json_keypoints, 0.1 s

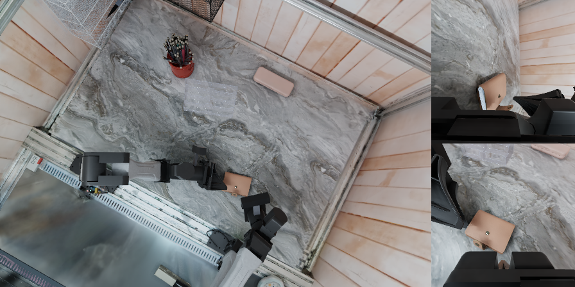R 185 -272 46, 53 46 -71, 64 -77 -1, 0. L 186 -153 47, 38 -85 -37, -3 -41 91, 49. Camera 188 -124 1182, 12 6 -99, 47 -88 0
{"right": {"points": [121.2, -327.3, 131.8, 178.4, -264.8, 46.2, 191.2, -280.2, 46.0]}, "left": {"points": [140.2, -51.0, 91.3, 184.7, -167.1, 79.2, 186.9, -138.8, 15.8]}}

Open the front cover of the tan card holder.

{"right": {"points": [121.2, -327.3, 131.8, 178.5, -264.9, 46.3, 191.4, -280.2, 46.1]}, "left": {"points": [140.7, -54.6, 83.7, 184.4, -170.9, 69.4, 186.2, -141.1, 5.8]}}
